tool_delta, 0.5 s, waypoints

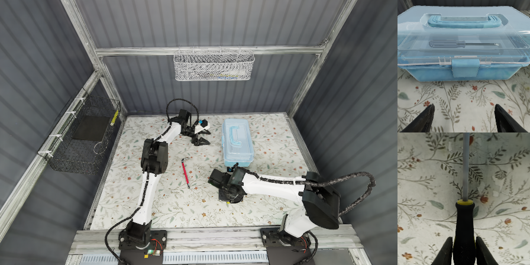R 126 830 288, 1 99 17, 100 0 -8, 24. L 40 795 607, 90 43 -7, -7 -3 -100, 70. Camera 884, -1 77 63, 100 2 0

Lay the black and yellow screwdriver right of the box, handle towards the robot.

R505622456501499495476 L500500500500500500501
